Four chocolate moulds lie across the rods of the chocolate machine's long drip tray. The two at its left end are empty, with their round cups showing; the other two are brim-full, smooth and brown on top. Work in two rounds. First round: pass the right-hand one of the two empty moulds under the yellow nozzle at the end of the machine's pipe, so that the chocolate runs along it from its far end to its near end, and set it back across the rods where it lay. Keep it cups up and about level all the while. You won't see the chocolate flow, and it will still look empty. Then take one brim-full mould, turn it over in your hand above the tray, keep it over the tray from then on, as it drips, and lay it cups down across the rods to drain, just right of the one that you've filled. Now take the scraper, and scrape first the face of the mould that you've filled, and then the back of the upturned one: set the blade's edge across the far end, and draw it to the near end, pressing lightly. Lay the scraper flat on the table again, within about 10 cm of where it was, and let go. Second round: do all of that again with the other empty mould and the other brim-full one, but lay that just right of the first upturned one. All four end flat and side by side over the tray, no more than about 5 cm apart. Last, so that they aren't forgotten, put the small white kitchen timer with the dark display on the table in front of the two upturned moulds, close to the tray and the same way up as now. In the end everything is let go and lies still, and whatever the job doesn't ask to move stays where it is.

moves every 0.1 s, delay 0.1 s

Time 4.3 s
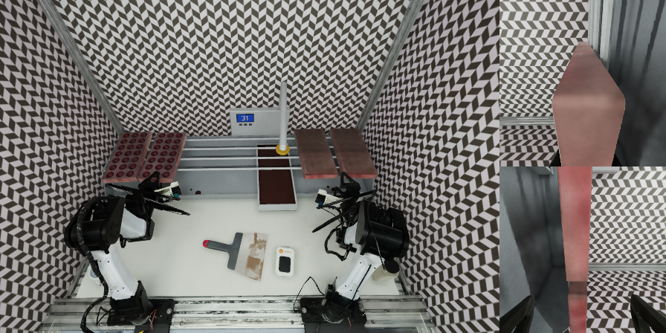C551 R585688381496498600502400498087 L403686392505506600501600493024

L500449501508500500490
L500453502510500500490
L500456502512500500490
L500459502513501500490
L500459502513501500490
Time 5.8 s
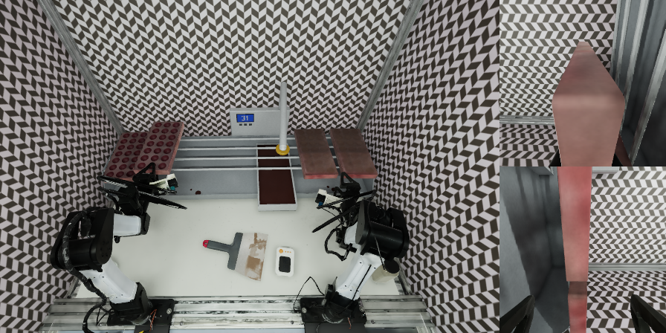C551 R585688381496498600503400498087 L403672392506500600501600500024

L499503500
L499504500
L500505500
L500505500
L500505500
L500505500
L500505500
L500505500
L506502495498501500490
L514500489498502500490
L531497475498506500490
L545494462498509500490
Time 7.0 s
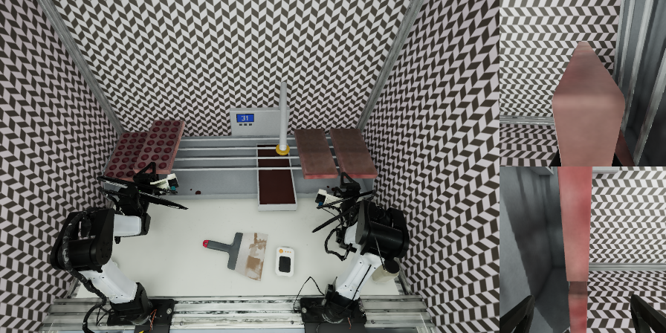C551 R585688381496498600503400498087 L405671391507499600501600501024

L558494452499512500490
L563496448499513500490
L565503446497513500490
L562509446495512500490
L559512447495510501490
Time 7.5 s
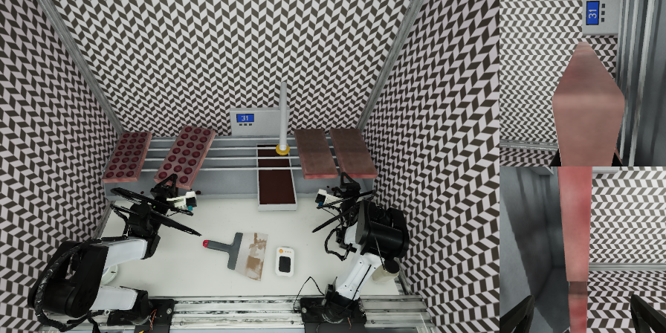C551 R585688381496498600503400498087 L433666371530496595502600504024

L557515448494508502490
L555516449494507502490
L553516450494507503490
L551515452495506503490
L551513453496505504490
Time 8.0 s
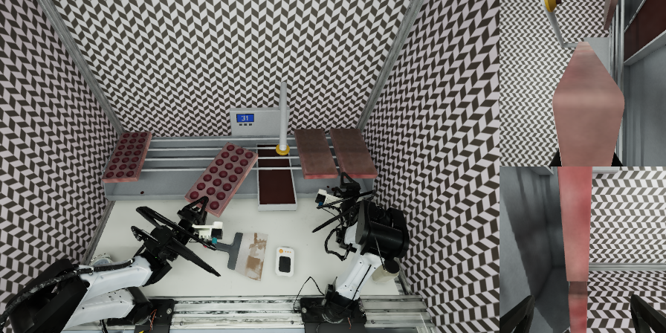C551 R585688381496498600503400498087 L464666347552497585503600502024

L548512462497504504490
L548509472498503503490
L541499495
L535491512501497497490
L528488528501496496490
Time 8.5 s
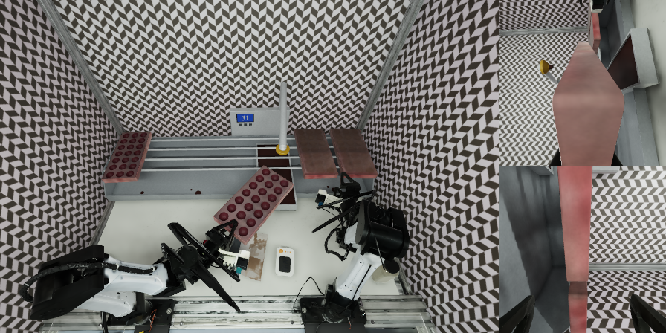C551 R585688381496498600503400498087 L487672331564505577495600498024

L525490537501497496490
L525494542500498498490
L528498541
L531499537
L533502536499503500490
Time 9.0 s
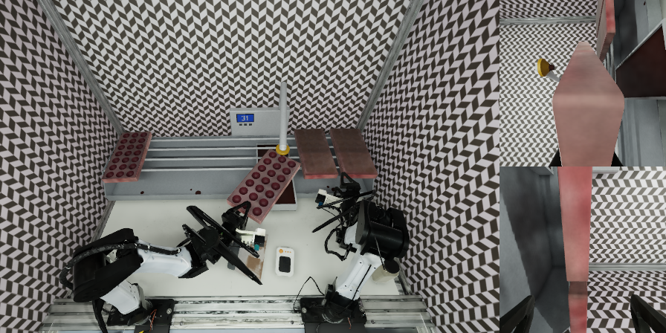C551 R585688381496498600503400498087 L497668347559500581500600500024

L533506537498503501490
L532509538497503502490
L531510538496503503490
L531509538496502503490
L531509539496502502490
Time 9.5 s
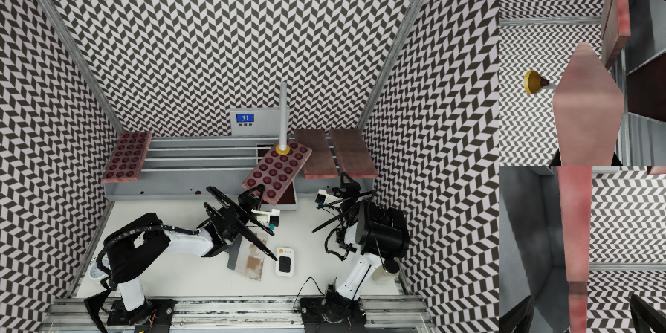C551 R585688381496498600503400498087 L509666362560498580501600501024

L531510539496502502490
L528511541496502503490
L525512543496502503490
L520511544496502503490
L516511545496502503490
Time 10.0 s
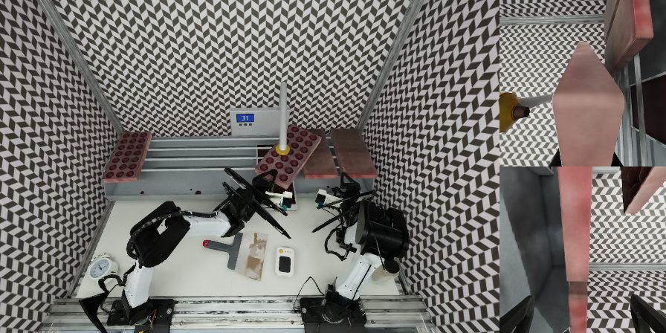C551 R585688381496498600503400498087 L521666378560498580501600502024

L502512538495501502490
L490512532495500502490
L465512514495497502490
L448511502496495501490
L429509487496491501490
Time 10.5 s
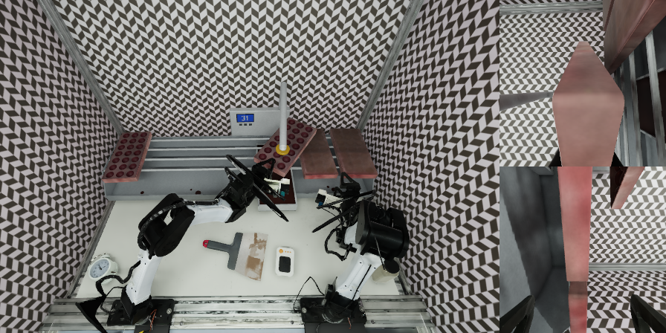C551 R585688381496498600503400498087 L517669391558502581498600499024

L419493480499488498490
L413473484504484494490
L409473491504482494490
L405476501505479494490
L403481506504478495490
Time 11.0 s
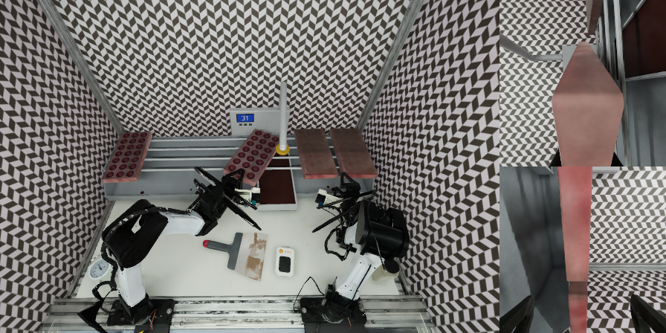C551 R585688381496498600503400498087 L486674384546508589494600494024

L404485507504479496490
R499500500 L405487506503480496490
R489500500 L408489504503481497490
R478500501 L410490503503482497490
R463501506499500500500 L415492503503485497490
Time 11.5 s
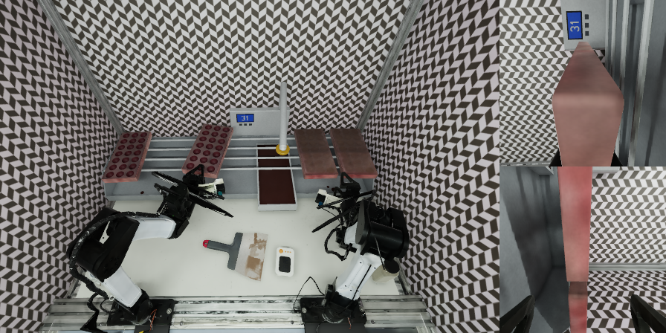C551 R584688381496498600503400498087 L447672388518506598497600494024

R454502509 L421495503503489497490
R463501519 L430500503502494497490
R477501526500505499500 L438504504502499497490
R495502533501506499500 L453511503502503498490
R503504534500506499500 L464520503502506498490
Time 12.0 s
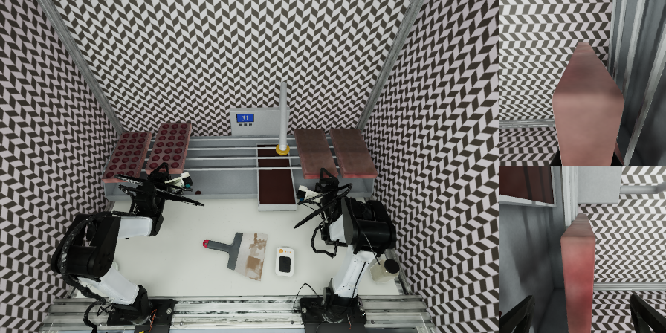C551 R567689388492498600503400499087 L412672392499505600499600495024

R505505525500505499500 L482533501501507498490
R501504517499503499500 L493541499499507498490
R499503508 L502536497499506498490
R498502503 L504525496501505498490
R498501501 L501511496503503498490
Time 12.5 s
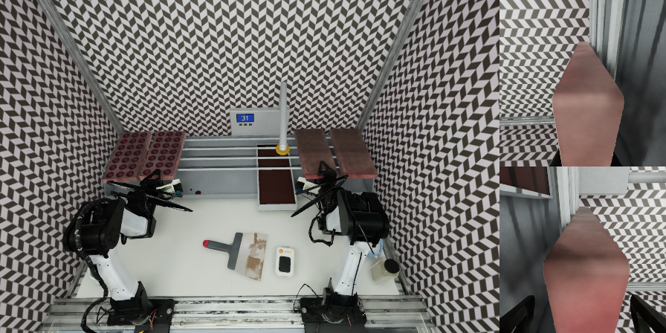C551 R568690397496499600503400499087 L404685393502507600499600493024

R498501501 L500508496502501498490
R498501501 L499506495
R498500501 L498505495
R498500501 L498505495
L498505496
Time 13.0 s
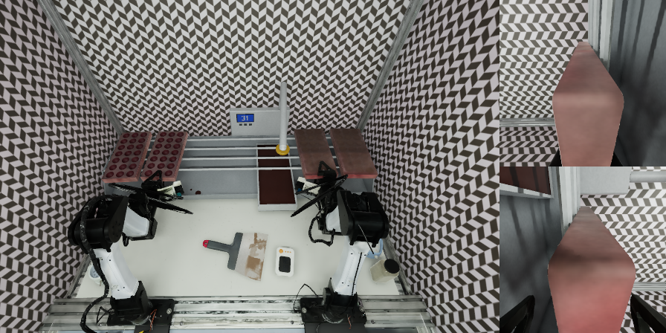C551 R568691397497499600503400499087 L405686393504505600499600495024

L498505496
L498505496
L498504496
L498503497
L499502498
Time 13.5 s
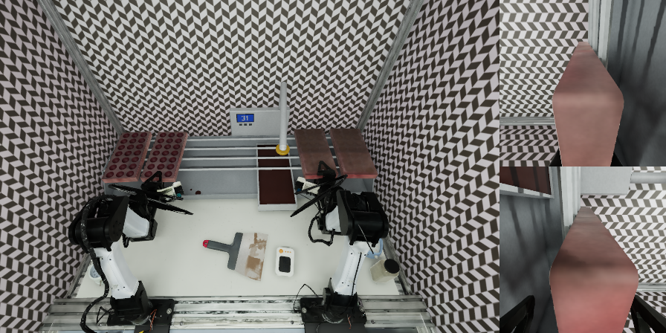C551 R568690397497499600502400499087 L405687392504504600501600496024

L499502499
hold
hold
hold
hold
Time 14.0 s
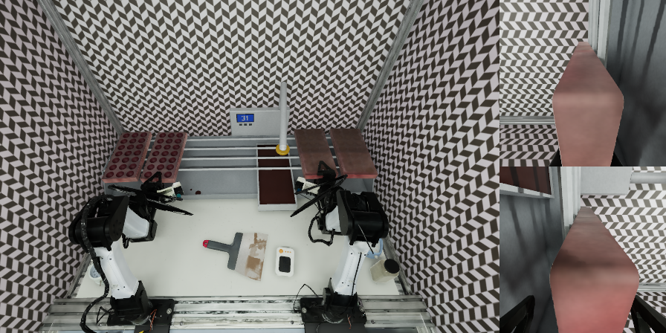C551 R568690397497499600502400499087 L404687392504504600501600496024

R500500500500500500460 L500501500500500500540
R500500500500500500460 L500501500500500500540
R500500500500500500460 L500503500499500500540
R500500500500500500460 L500513501494500500519
R500500500500500500462 L500519501492500500514
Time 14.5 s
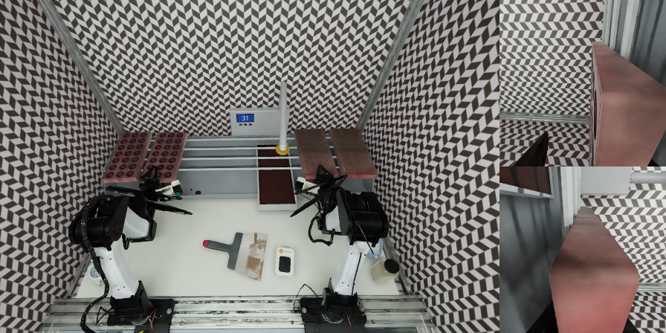C551 R568690397497498600502400499031 L404682392504496600500600504071

R500503499499500500477 L500522502490500499505
R500503499499500500477 L500523502490500499500
R500503499499500500477 L500523502490500499500
R500503499 L500522502491500499500
R500494499 L500520497491500500500
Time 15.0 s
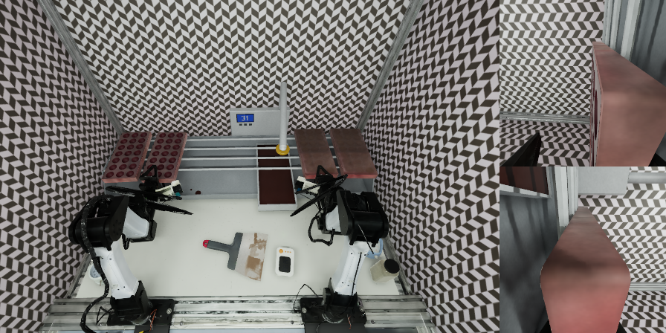C551 R568690397497498600502400498024 L404683392504497600501600503080

R500486499501500500490 L500516492492500500500
R500475499 L500513482493500500500
R500466499502500500490 L500508476494500500500
R500463500504500500490 L500500477496500500500
R500462500506500500490 L501494480
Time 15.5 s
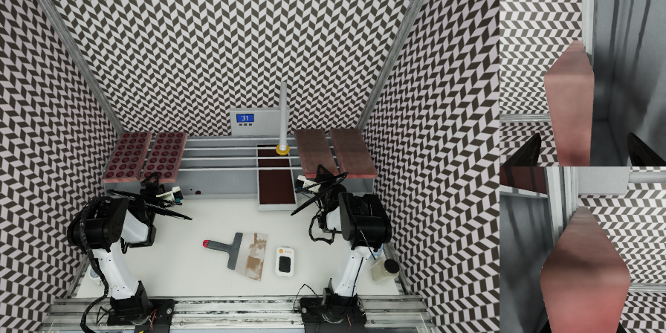C551 R568688397497501600502400501024 L404689387503507600501600493080

R500461501508499500490 L501495482499501500500
R500459501509500500490 L501499482
R499459501510500500490 L501498485498501500500
R500457501511500500490 L501496487
R500458501511499500490 L502495490
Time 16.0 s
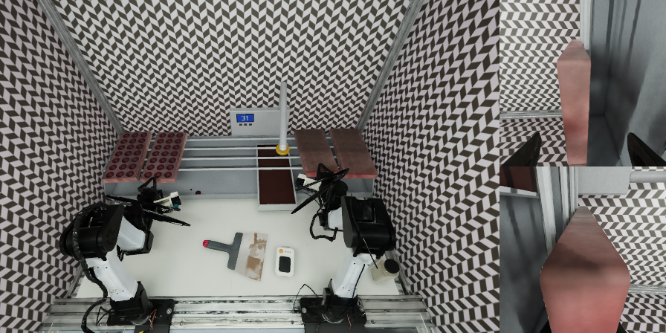C551 R568686397497505600502400505024 L404689381503509600502600491080

R500458501511499500490 L501498490
R500459501512499500490 L502500489498501501500
R500460500512500500490 L501499488
R501460500512500500490 L502496491
R501460500512500500490 L501497495
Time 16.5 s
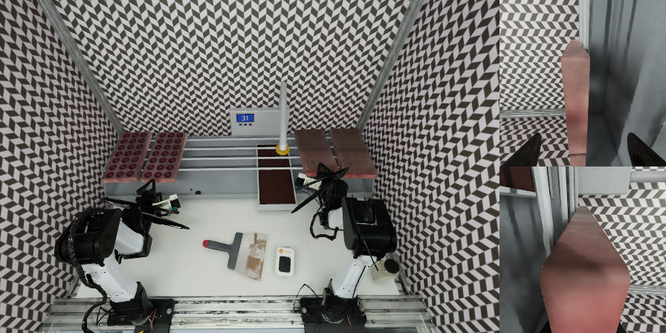C551 R568686397497506600502400506024 L404688378503510599502599490080

R500461501512500500490 L502500497
R500463501513500500490 L502500497
R501464502513500500490 L502500497
R500465502513500500490 L501500497
R500465502513500499490 L501499497
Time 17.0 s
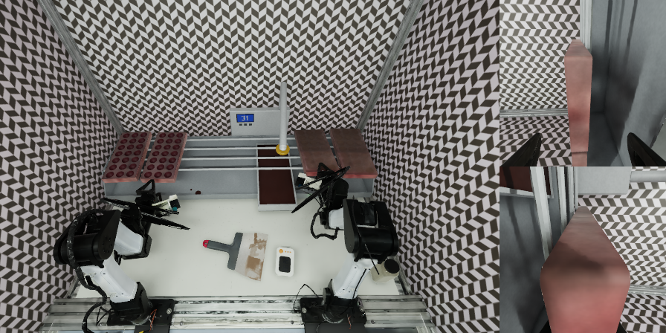C551 R568685396497507600503400507024 L404688377503510599502599490080

R501467502513500499490 L501498498
R500472501511500499490
R500478500510500499490
R500483499508500499490
R500488499506500499490
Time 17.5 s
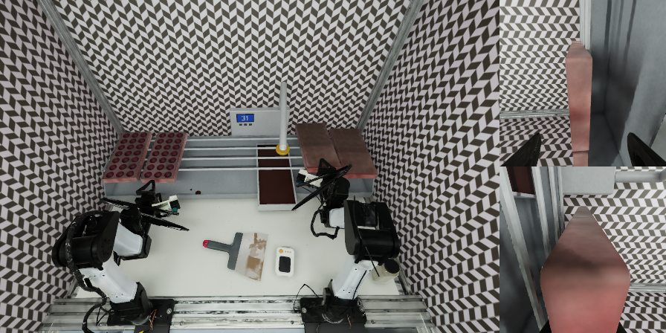C551 R568679397497500600502400500024 L404688377504511599501599489080

R500492499504500500490
R500495499
R500496499
R500496500
R500496499
R500496499
R500495499
R500496499
R500496500
R500495499
R500495499
R492495499 L501499498499500498500
R484495498 L502499495497500496500
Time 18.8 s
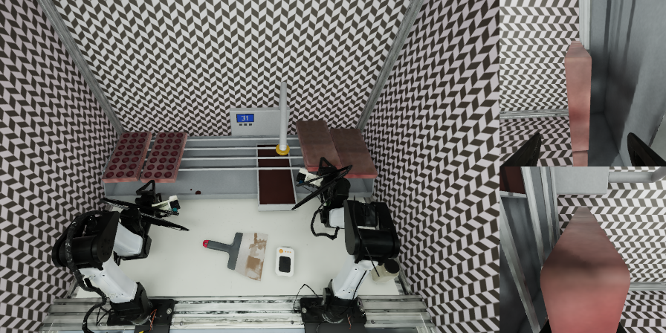C551 R568678397497498600503400498024 L404688376504511599501599489080

R464494496 L505497490494501491500
R449493494502501500490 L507498485490501486500
R432491491 L510502479484500480500
R424492489501503500490 L512510475479499475500
R426493490500506504490 L512521469472496469500
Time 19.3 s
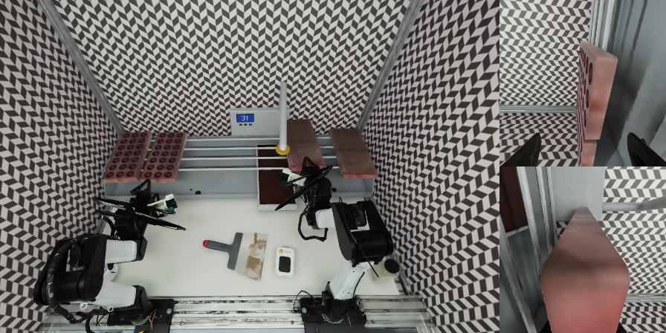C551 R548676397493496600503400496024 L405680371505512599512599487080

R430492493499508509490 L512532465466493465500
R438487499498509523490 L509539461460488462500
R443487503497510536490 L506538459458483460500
R444494505495507552490 L505536456457480459500
R443503505492505563490 L504537452456479459500
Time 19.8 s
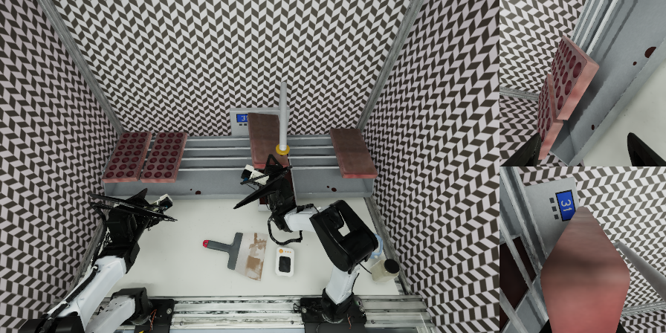C551 R513665393493490599528404492024 L408681359507538592551578464080

R441512505490501571490 L505536449456478459500
R438517505490499574490 L507532447457479459500
R436520505491498576490 L508525450462480462500
R434522505491497577490 L509519453466482465500
R434525504491496577490 L511513463474487472500
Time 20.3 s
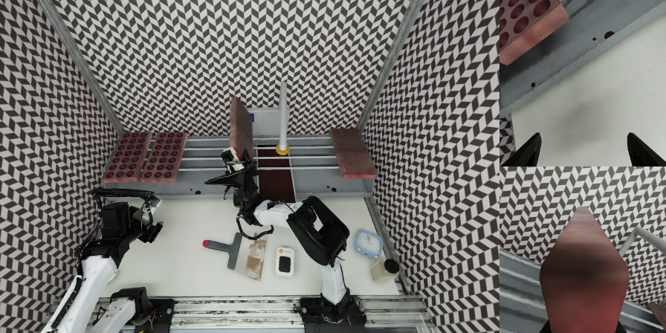C551 R485657393501489599594466495024 L409689343512571570587526458080

R434527503492496577490 L511508471480491477500
R438533503492496576490 L510505482486495485500
R441538503492495575490 L508501490491498491500
R447547503492495573490 L506498496495499495500
R451552504492494572490 L504496499498500496500
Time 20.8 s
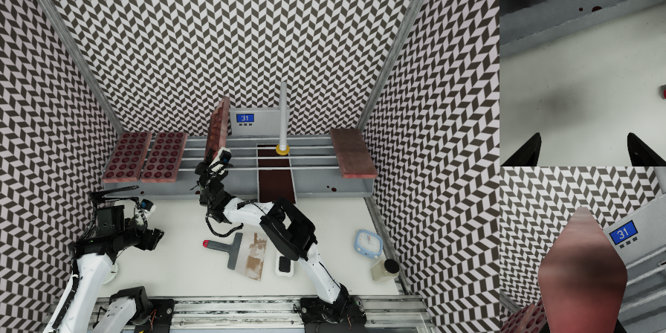C551 R460654393504491600575566503024 L410693335521580556594500465080

R456559504492495563490 L504495501499500497500
R460564504492494554490 L503494502
R468568505492495537490 L502495502
R474571505492496523490 L502497501
R482570505492497508490
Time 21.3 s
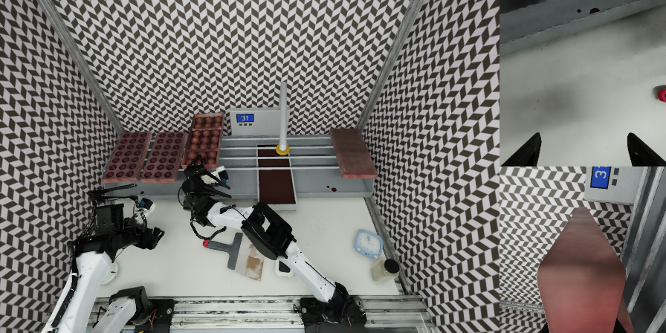C551 R449665394504495600502600505024 L411692335523580556594497466080

R487566504492497499490
R490556502493497494490
R492547501494498492490
R493539501495498491490
R493537501494498490490
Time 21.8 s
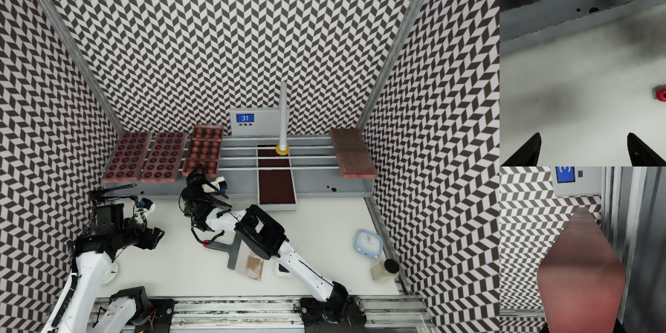C551 R447678395504498600491600502024 L411692334523580555594496466080

R493535501494498490490
R493533501494498489490
R493533501494498489490
R493533501494498488490
R493533501494498488490
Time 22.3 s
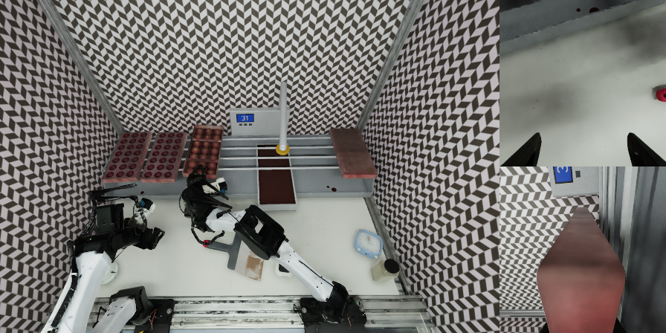C551 R447679395504498600490599502024 L411692334523580555594496466080

R493532501494498488490
R494530501494498489490
R495523500495498490490
R496513500496498492490
R497508500497499495490
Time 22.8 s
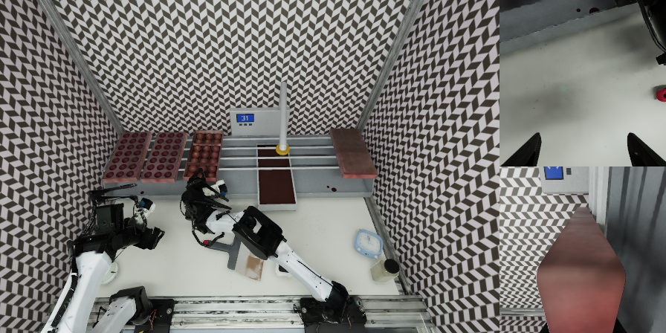C551 R446685395503501600496600499024 L411692334523580555594496466080

R498508500498499496490
R499507499498499497490
R500507499498500497490
R500507499498500497490
R500507499
R500506499
R500506499
R500506499
R500506499
R500506499
R500506499
R500506499499500498540
R501506499499500498540
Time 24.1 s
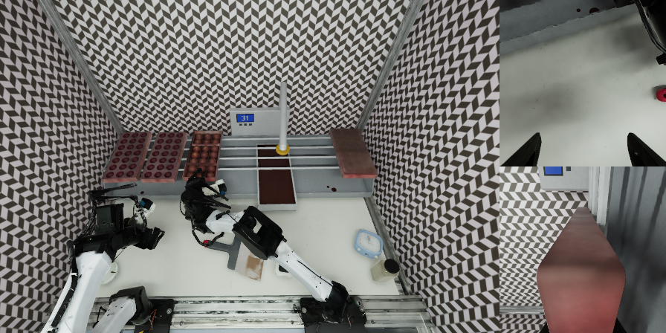C551 R445685395502501600498600499027 L411692334523580555594496466080

R501505499499500498540
R502504500499501499519
R503503500500501499513
R503502500500501500505
R503501500
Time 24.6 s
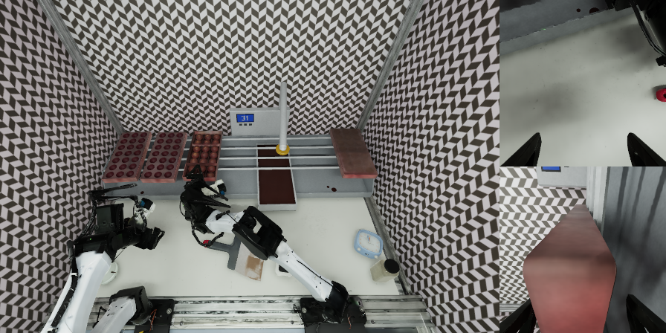C551 R444687395501503600500600497079 L411692334523580555594496466080

R503500500
R502498500
R502498495
R501497489
R502497476
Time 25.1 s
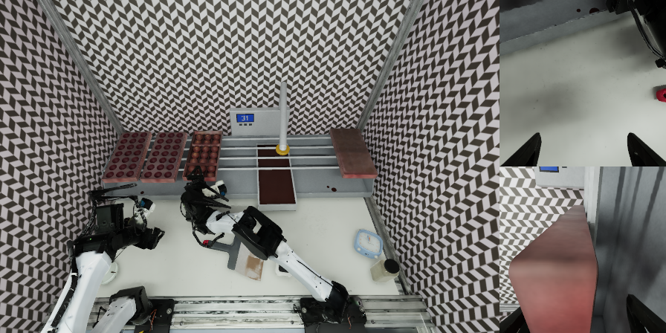C551 R445688395501503600501600497079 L411692335523580555594496466080

R502492465501500501500
R510481457500498498500
R518476454500497495500
R537473462499495487500
R550471472498493481500
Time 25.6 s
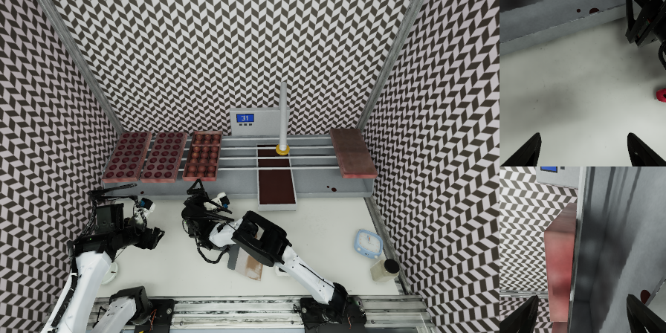C551 R448690379496507600511599493079 L411692335523580555594496466080

R563475482498491471506 L502501501500502500500
R569479488499489464506 L504501501500503500500
R575487493500488457500 L515504503500513498500
R577493494500487452500 L526507505500522496500
R575495492501486449500 L546511507501537492500
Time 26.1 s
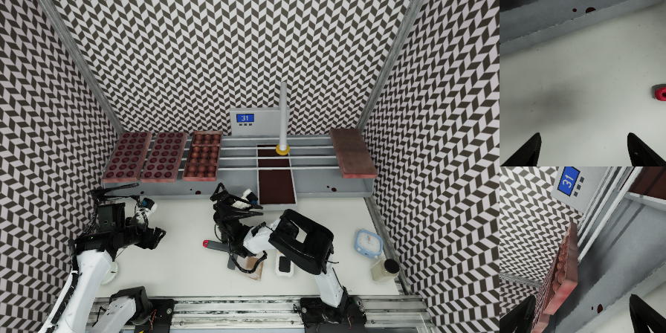C551 R477683369490515598550586492085 L413693335526580553592496461080

R573495491500484447500 L561512507503548489500
R573498490500483445500 L573512504507557484500
R573501490499483444500 L578510500511561479500
R573506491499484442500 L579508492515561474500
R572510493498484440500 L579506486517560469500
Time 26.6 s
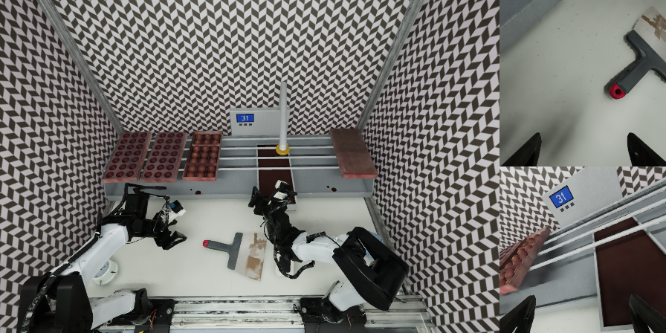C551 R512680366489521597591542502085 L436702337562575523552483416080

R571514498499486437500 L572503481518554466500
R570516501500487435500 L564500479517547465500
R568517506502488434500 L547495481514535469500
R568515510504488433500 L534492483511526474500
R567508513508487433500 L518489489507515481500
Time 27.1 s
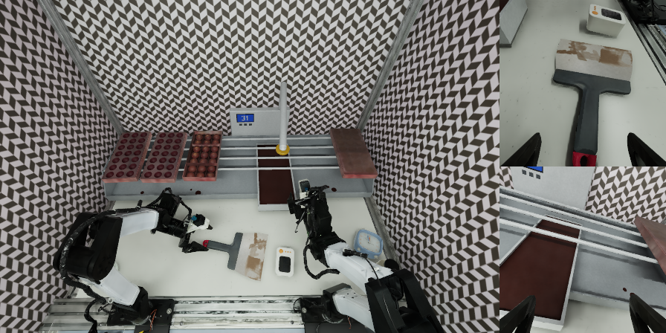C551 R547684366501526597595470507085 L461708332586549485488490401080

R566500517511486434500 L509490491503508487500
R565494519514485434500 L504492491500504491500
R564486521516484434500 L502495490497502494500
R562481524518484439500 L502496490496502495500
R562473529520484444500 L501497490495501496500
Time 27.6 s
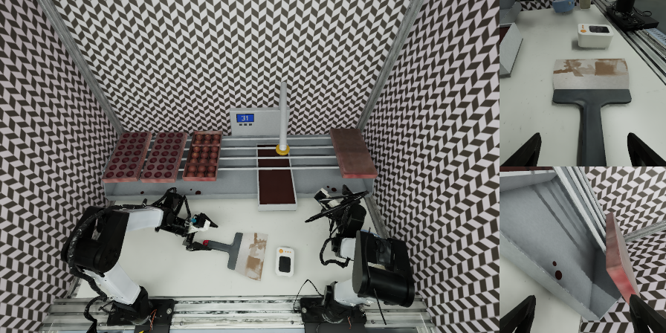C551 R582695370511522597549414514085 L464706332589541481479501402080

R553468537520486456500 L500499490495501497500
R545472540518488466500 L500500491495501498500
R528480542513490479500 L499502492495500500500
R516491544508492488500 L499503494496500500500
R507498538504495494500 L499503496
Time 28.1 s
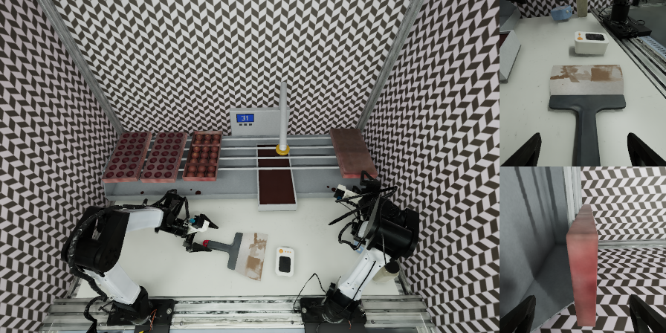C551 R606690385505501600506400501085 L464705330591537479478499402080

R504503534502497497500 L499502499
R500507525
R501510519
R503512511498501502500
R504511507498501502500
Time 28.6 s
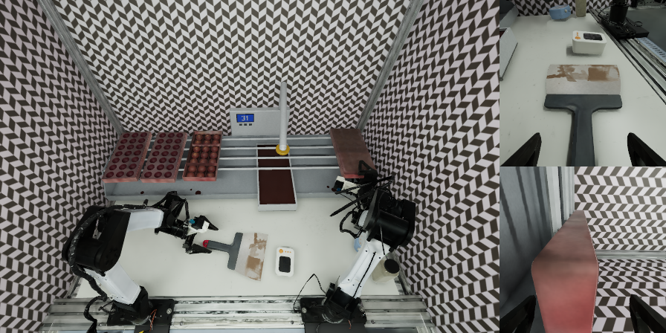C551 R606688395500497600500400497085 L464706329590537478478497403080

R504510505498501502500
R504509505498501502500
R504509505498501502500
R504509505
R503508504
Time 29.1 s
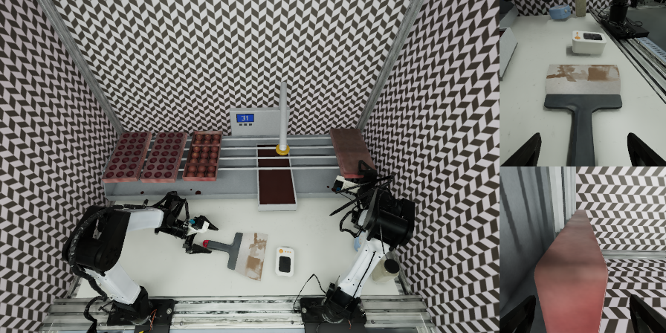C551 R607689396501497600501400497085 L464706329590537478478497403080

R502506502
R501502501
hold
hold
hold
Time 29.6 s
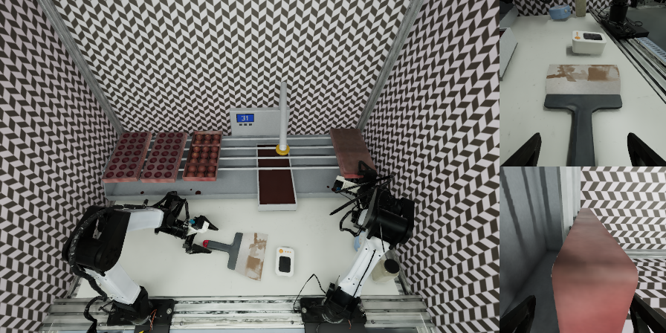C551 R607690397501499600502400499085 L464706329590537478478497403080

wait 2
L500503501
L499507501
L499515502
L498521502
L498526503
L497528502
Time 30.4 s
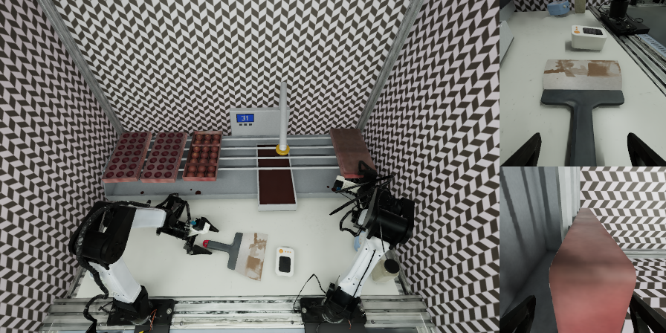C551 R607690397501499600502400499085 L464710329590537477477495403080

L497524503503500500500
L497520503504500500500
L498513503504500500500
L498509503504499500500
L498506502
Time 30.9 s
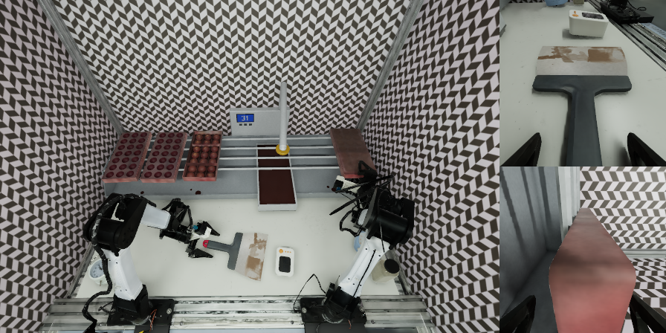C551 R607690397501499600502400499085 L464718330590537476476496403080

L498504501
L497503501500499501460
L497503500499499501460
L497503499499499501460
L498503499499499501460
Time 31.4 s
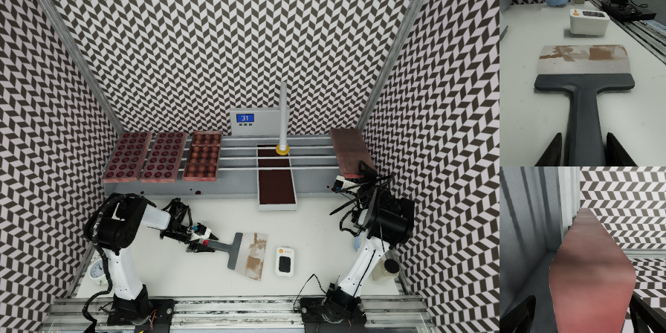C551 R607690397501499600502400499085 L464719330590537477476498403037

L498502499500500501468
L499502499500500501468
L499502499500500501468
L499496499
L499490499
L498475500500499501490
L497459501500497501490
